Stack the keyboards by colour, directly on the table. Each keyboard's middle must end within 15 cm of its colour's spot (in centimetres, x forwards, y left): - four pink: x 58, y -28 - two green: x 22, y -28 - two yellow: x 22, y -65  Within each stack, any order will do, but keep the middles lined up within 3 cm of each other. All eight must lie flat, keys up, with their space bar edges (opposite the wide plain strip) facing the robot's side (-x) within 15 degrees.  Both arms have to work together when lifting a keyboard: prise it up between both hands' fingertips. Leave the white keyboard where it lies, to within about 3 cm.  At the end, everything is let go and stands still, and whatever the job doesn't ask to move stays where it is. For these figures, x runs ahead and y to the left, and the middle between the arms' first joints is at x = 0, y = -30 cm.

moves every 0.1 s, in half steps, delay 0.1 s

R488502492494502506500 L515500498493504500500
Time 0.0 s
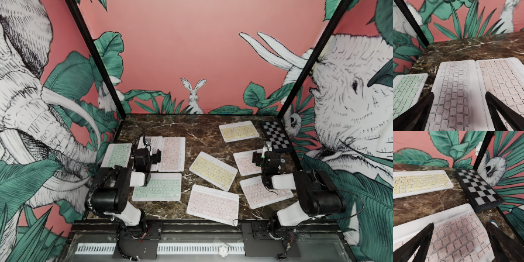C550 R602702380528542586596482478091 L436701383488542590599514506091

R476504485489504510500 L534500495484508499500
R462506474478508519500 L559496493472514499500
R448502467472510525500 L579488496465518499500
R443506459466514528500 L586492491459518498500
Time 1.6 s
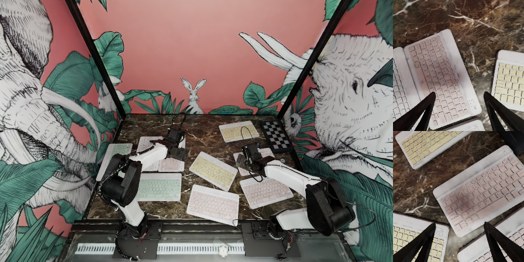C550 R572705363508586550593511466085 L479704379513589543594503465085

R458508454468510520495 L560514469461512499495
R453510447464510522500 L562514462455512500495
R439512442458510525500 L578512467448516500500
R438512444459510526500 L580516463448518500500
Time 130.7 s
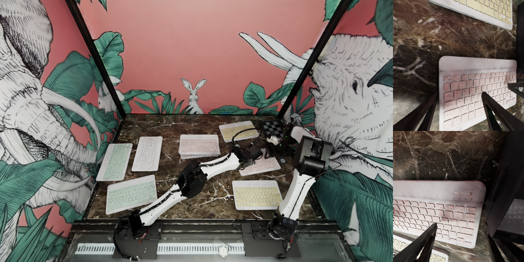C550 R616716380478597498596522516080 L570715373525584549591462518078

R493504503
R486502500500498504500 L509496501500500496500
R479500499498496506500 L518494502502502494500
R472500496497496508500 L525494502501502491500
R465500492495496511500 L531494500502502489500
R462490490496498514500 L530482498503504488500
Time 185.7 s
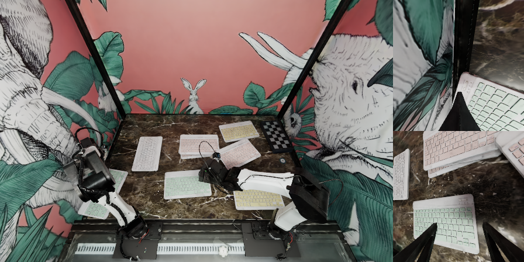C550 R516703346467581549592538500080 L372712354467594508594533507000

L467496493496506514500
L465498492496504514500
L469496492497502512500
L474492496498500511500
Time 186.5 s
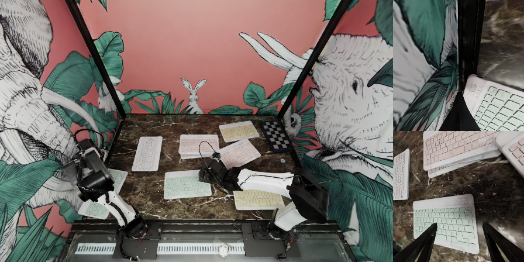C550 R516703346467581549592538500080 L368713354462592508593538501000

L487490494500496504500
L491492499
L493492503
L495492504
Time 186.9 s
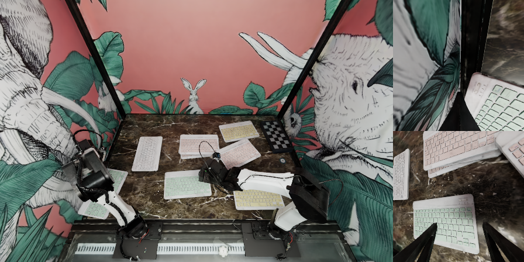C550 R516703346467581549592538500080 L367713352461592507592539501000

L497492505
L497492505
L497492505
L497494505
L498494503
hold
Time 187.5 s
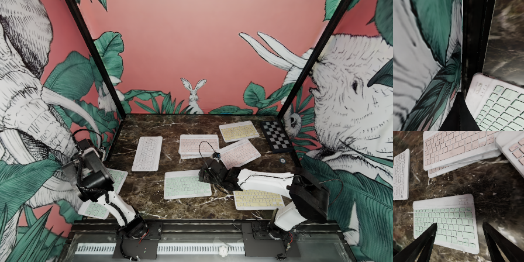C550 R516703346467581549592538500080 L367713353460591507592540502000

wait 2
L516494501505496496500
L534492503508494491500
L551488502516490482500
L563486502521486475500
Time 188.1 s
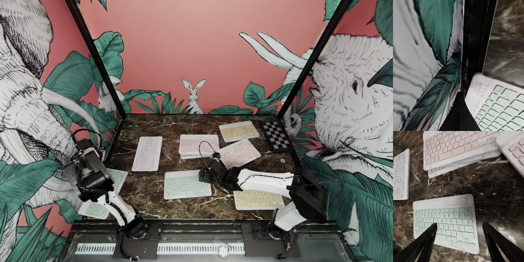C550 R516703346467581549592538500080 L367712353461592507592539505000

L557492501518490479500
L558502502517488473500
L559510500519488470500
L552510500514490474500
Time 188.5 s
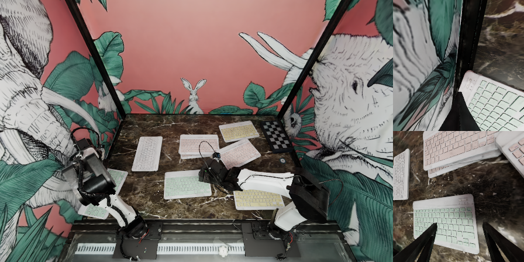C550 R516703346467581549592538500080 L372710353468594514594530514000

L550506499515492476500
L545502500513492480500
L544502497513492480500
L542502498512492481500
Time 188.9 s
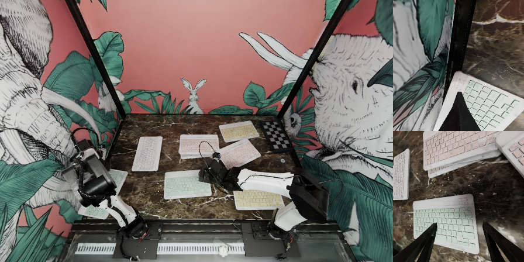C550 R516703346467581549592538500080 L377710354476595519596521520000

L540502497512494481500
L541502495511494483500
L538502496510494485500
L530502493508496488500
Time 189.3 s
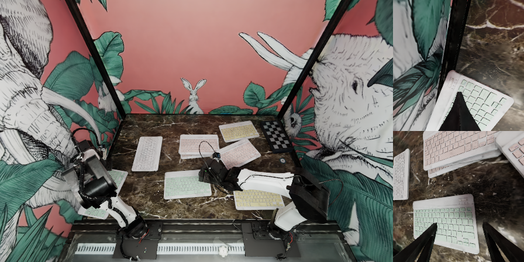C550 R516703346467581549592538500080 L380710355481595522596514524000

L524502496506498490500
L520502494503500492500
L519502493503500492500
L519502493502500494500
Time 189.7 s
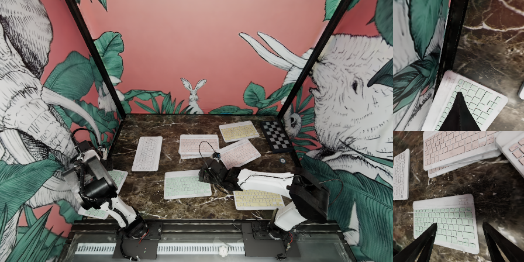C550 R516703346467581549592538500080 L381710355483595524596511526000

L516502494
L509502496
L506502499
hold
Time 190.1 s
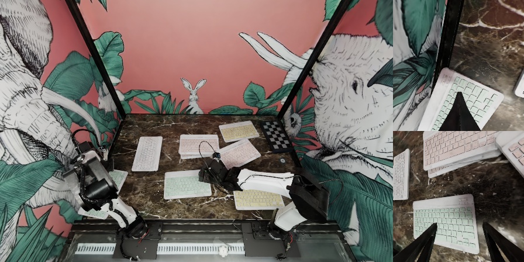C550 R516703346467581549592538500080 L383710354485596525596509526000

hold
hold
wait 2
L495502516501488498500
L490504531500474496500
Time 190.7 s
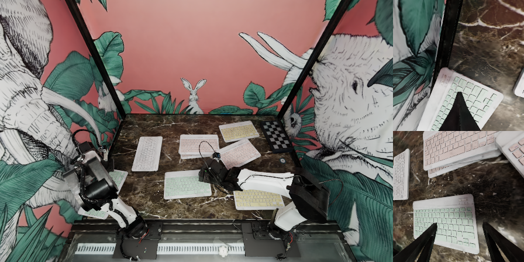C550 R516703346467581549592538500080 L383710354485596525596508527000

L485506545502468494500
L480508554502466494500
L477512559503468495500
L475510558505470496500
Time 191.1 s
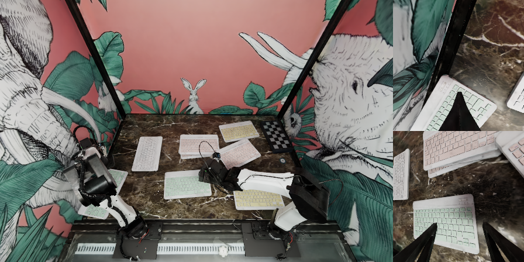C550 R516703346467581549592538500080 L382710360485596525592504539000

L477508547504478500500
L483520530502488501500
L488530516
L487530513500500504500
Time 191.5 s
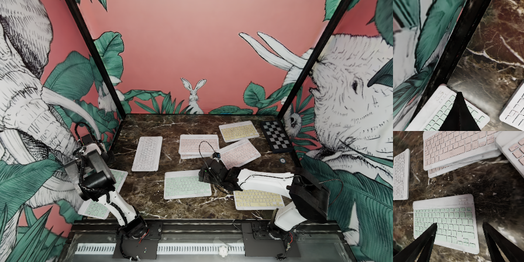C550 R516703346467581549592538500080 L380711365485595527588500548000

L490534508
L493538503496502502500
L497542498
L496540500494502501500
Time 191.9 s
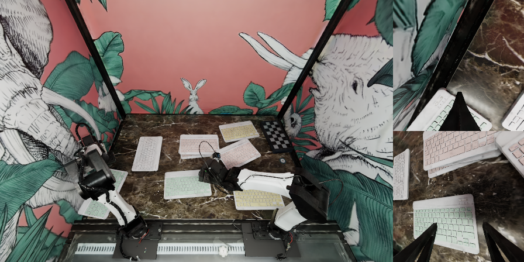C550 R516703346467581549592538500080 L380713366484595528587500549000

L498538496494502501500
L497536493494502501500
L497536493493502500500
L496532495493502500500
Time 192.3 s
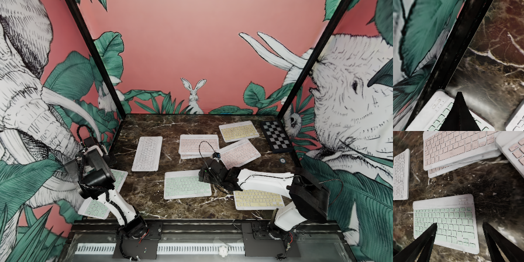C550 R516703346467581549592538500080 L380715365485595527587500549000

L495526497494502501500
L494524498494502501500
L494522498494502501500
L494522498494502501500
L494522498494502501500
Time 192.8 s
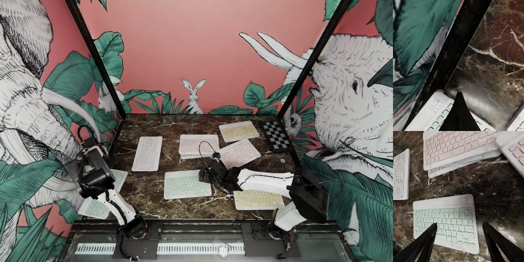C550 R516703346467581549592538500080 L381717365485595526587500549000

L494518498
L494508498
L494506498
L496506500
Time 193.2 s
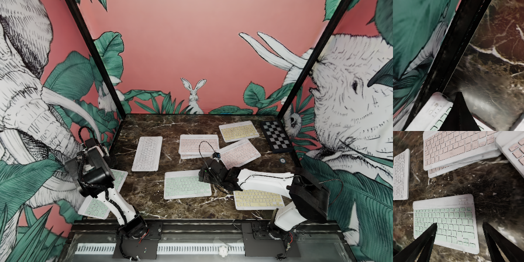C550 R516703346467581549592538500080 L381718365486596525588500548000

L496504500
L497504498
L497506498
L497506498
L497504498
L498504499
L499504497
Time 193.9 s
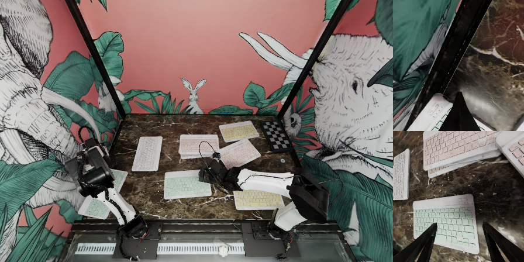C550 R516703346467581549592538500080 L380718365485595526588501547000

L499504497
L500504496
L500502488
L499500483
L501498472
L503498462
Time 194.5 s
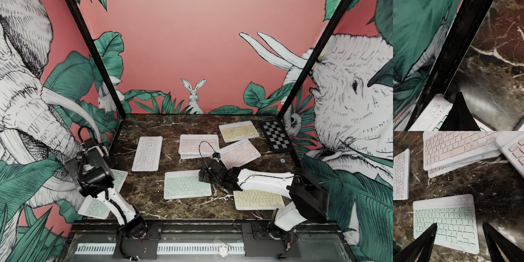C550 R516703346467581549592538500080 L380718365485595526588501547000

L508496450497500501500
L512496441
L521498430490498496500
L528504426484498492500
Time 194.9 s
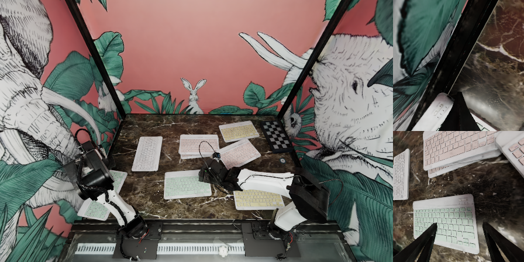C550 R516703346467581549592538500080 L378718362483594528588502548000

L525494454488498492500
L521486482493500496500
L520472487495502497500
L517458485492504497500
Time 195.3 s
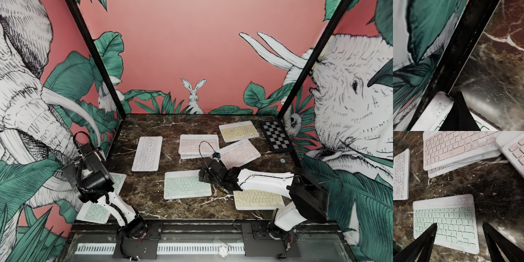C550 R516703346467581549592538500080 L378718359482595527588503548000

L512450481489510502500
L505442482486516510500
L498444480485524519500
L494444480483530523500
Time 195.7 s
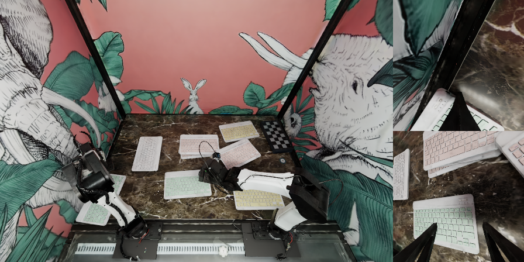C550 R516703346467581549592538500080 L379717355483597520589506545000

L486448481483534527500
L479454484483536530500
L473456487483536530500
L468458487485536531500
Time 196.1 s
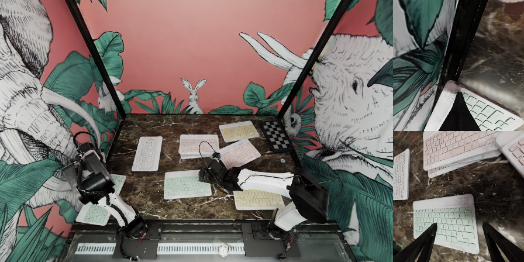C550 R516703346467581549592538500080 L376716350476597510593520530000

L466462490486534529500
L468464494491530525500
L473468494493524522500
L479472496496518517500
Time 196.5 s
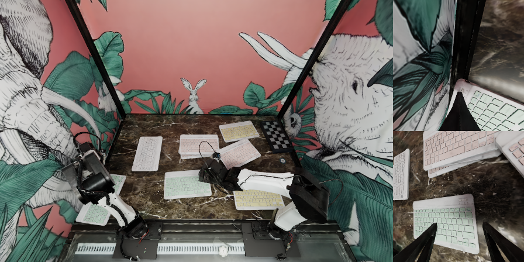C550 R516703346467581549592538500080 L372715348467594506594532512000

L482474498499512513500
L484476499501510510500
L484478499501508510500
L482482498502508508500
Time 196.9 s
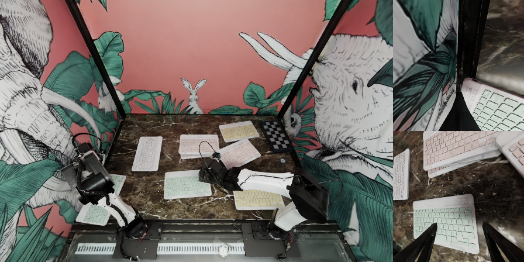C550 R516703346467581549592538500080 L369714347463593504593537505000

L486484500502508508500
L492484502504506505500
L498486503502504504500
L502488504
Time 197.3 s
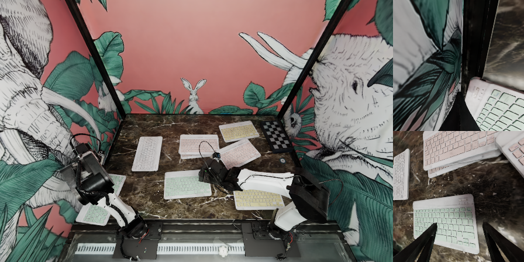C550 R516703346467581549592538500080 L366714347460592504592540502000

L502488504
L504486505
L504488505
L504488505
L504488505
L502488504
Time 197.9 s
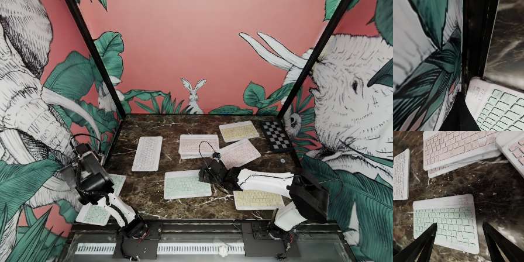C550 R516703346467581549592538500080 L366714346460592504592540501000

L501488506
L501490503
L501496503
hold
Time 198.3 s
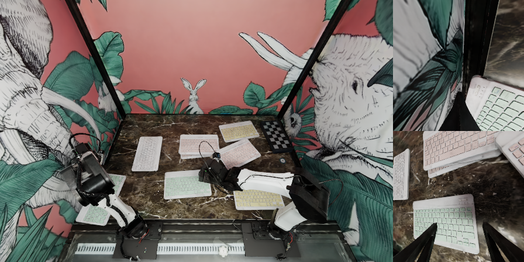C550 R516703346467581549592538500080 L366712346459591505591541502000

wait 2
L493510503501500506500
L488518504502498508500
L484522506502498511500
L487522506502498508500
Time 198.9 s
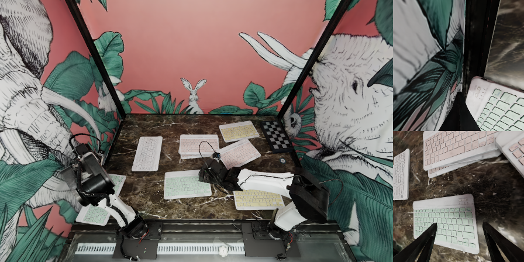C550 R516703346467581549592538500080 L366713347458590506591542502000

L491524504
L498530499496500502500
L499530497
L500534496492500497500
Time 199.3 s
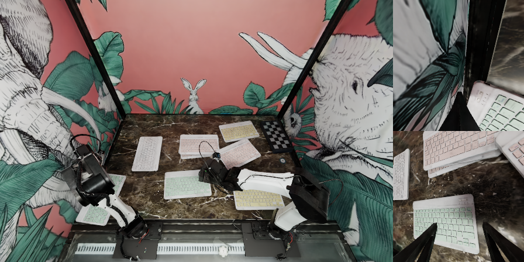C550 R516703346467581549592538500080 L365714347455589509589545504000

L502534494492500497500
L502530494492500497500
L502526494494500498500
L500522496494500498500
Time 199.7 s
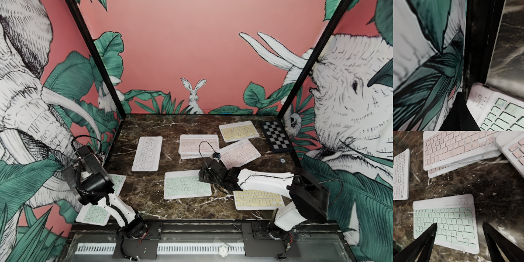C550 R516703346467581549592538500080 L365716347456589508590544503000

L500522496494500498500
L500522496494500498500
L500522496494500498500
L502518494
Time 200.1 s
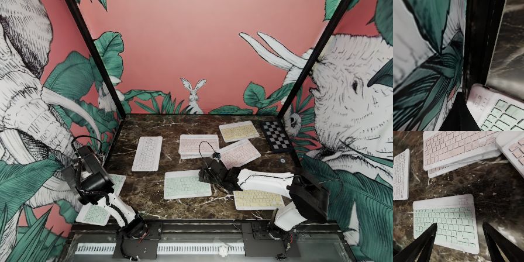C550 R516703346467581549592538500080 L365717347456590508590544503000

L500510496
hold
hold
hold
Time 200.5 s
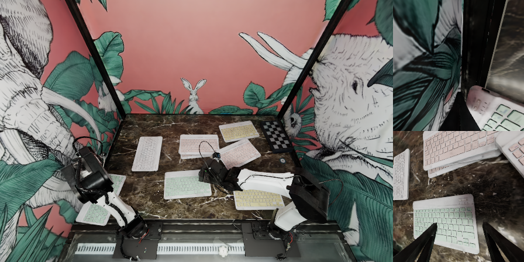C550 R516703346467581549592538500080 L365719347456590506590544502000

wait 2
L507500500
L513500499
L526500500502500494500
L533498500502500489500
L549498501504498483500
